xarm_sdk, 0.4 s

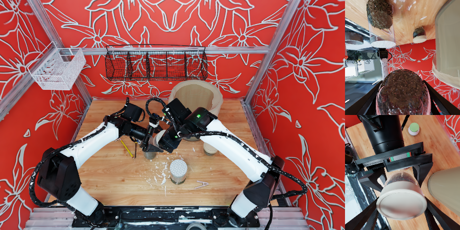R 248 -5 270, 25 44 -86, 88 -47 2, 78. L 258 12 228, -17 -89 -43, 96 -24 12, 79. Camera -122 -34 865, 65 0 -76, 0 -100 -1
right.set_servo_cartesian([247.9, -4.8, 269.7, 179.0, -30.5, 62.7])
right.set_gripper_position(680)
left.set_servo_cartesian([257.9, 12.2, 228.1, 164.1, 63.2, 61.5])
left.set_gripper_position(691)

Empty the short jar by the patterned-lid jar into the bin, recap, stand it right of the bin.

right.set_servo_cartesian([238.6, -21.2, 292.2, 168.7, -29.5, 83.2])
right.set_gripper_position(511)
left.set_servo_cartesian([257.7, 12.3, 228.1, 164.2, 63.2, 61.6])
left.set_gripper_position(504)
